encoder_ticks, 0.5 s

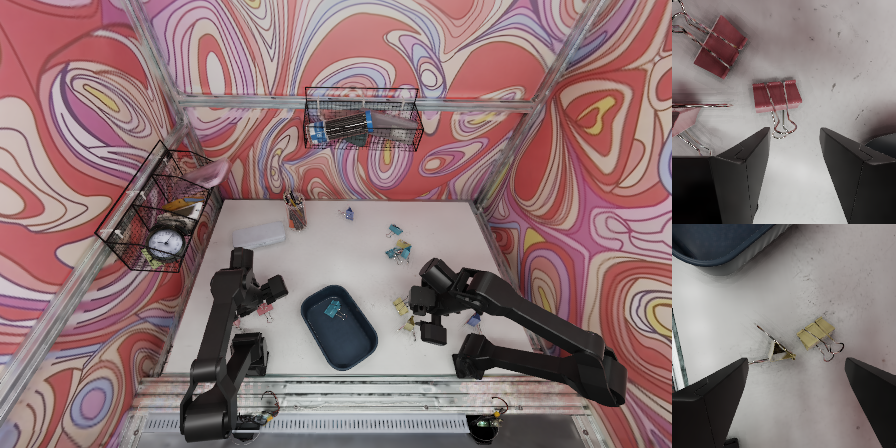R joints 52 50 48 -67 -1 -29, 112 -157 138, 21 30 -93, 97 -17 17, 71. L joints 5 47 38 -67 7 -21, 146 297 87, 23 -10 -97, 41 -89 19, 36. Camera -206 81 883, 64 0 -76, 1 -100 1
2644,2617,2596,1290,2040,1716,71,2108,2585,2475,1280,2125,1806,36

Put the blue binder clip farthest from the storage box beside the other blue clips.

2644,2617,2596,1290,2040,1716,71,2105,2614,2636,1148,2124,1804,70
